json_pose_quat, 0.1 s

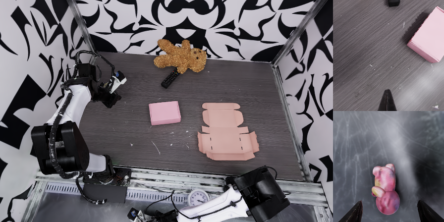R -189 90 37, -14 30 -94, 88 -39 -26, 75. L 319 293 148, 42 -38 -83, -65 -76 2, 0. Camera -120 46 840, 49 3 -87, 8 -100 1
{"right": {"position": [-0.189, 0.090, 0.037], "rotation": [0.167, -0.835, -0.524, -0.022], "gripper": 0.075}, "left": {"position": [0.319, 0.293, 0.148], "rotation": [0.110, 0.898, -0.328, 0.272], "gripper": 0.000}}

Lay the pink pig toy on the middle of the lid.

{"right": {"position": [-0.193, 0.098, 0.032], "rotation": [0.180, -0.828, -0.530, -0.024], "gripper": 0.068}}
